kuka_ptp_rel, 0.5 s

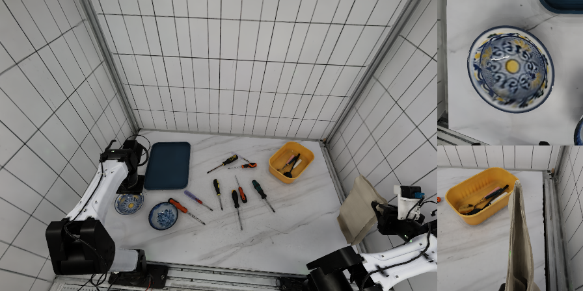R joints -72 65 67 -70 -60 -63, 203 -461 283, 88 9 -47, 9 -100 -2, 10. L joints 7 80 70 -75 -18 -2, 242 384 165, 5 31 -95, 16 -94 -30, 39. Camera -107 21 857, 67 4 -74, 8 -100 2

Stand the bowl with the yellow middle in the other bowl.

R: PTP_REL {A1 9.44, A2 -13.74, A3 -15.79, A4 13.95, A5 8.81, A6 11.01}
R: GRIP(0.0)
L: PTP_REL {A1 -3.84, A2 3.75, A3 -11.20, A4 13.60, A5 -0.52, A6 -4.38}
L: GRIP(39.6)
